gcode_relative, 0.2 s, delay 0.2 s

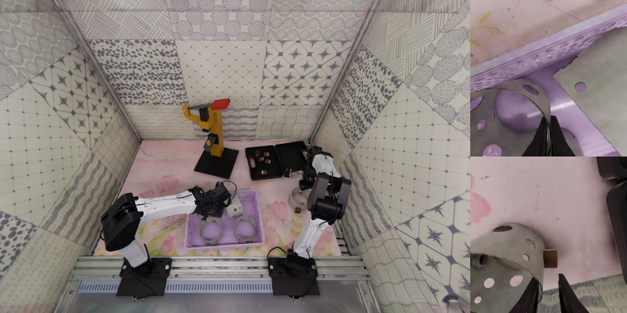R 353 -420 70, 1 -2 -100, 95 -32 2, 24. L 230 25 69, 32 -11 -94, -30 -95 1, 5. Camera -118 -60 895, 63 -1 -78, 0 -100 1

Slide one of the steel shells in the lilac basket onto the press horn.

T1 G91 G1 X-0.4 Y0.1 Z3.8 A-0.4 B-0.9 C0.0 S23.8
T2 G91 G1 X0.0 Y0.3 Z6.7 A-0.5 B-1.0 C0.4 S0.0
